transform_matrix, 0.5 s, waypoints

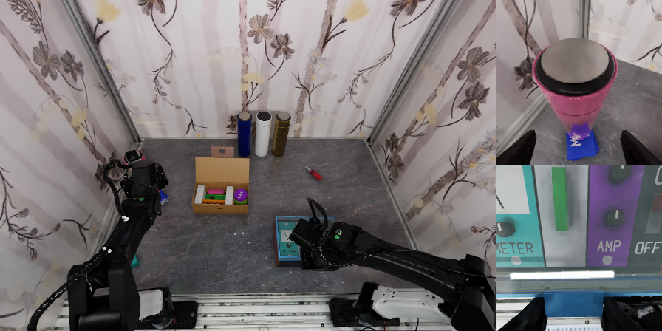R 127 -154 96, 14 -1 -99, -2 -100 1, 50. L 387 405 194, 76 44 -48, 50 -86 -1, 85. Camera -116 62 882, 62 -2 -78, -1 -100 1
right matrix: 0.990 -0.016 0.141 0.127 -0.015 -1.000 -0.011 -0.154 0.141 0.009 -0.990 0.096; gripper: 0.050
left matrix: 0.420 0.503 0.756 0.387 0.237 -0.864 0.444 0.405 0.876 -0.007 -0.482 0.194; gripper: 0.085

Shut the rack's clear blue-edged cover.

right matrix: 0.986 -0.043 0.159 0.130 -0.041 -0.999 -0.015 -0.155 0.159 0.009 -0.987 0.086; gripper: 0.047
left matrix: 0.419 0.504 0.755 0.387 0.236 -0.864 0.445 0.406 0.876 -0.008 -0.481 0.194
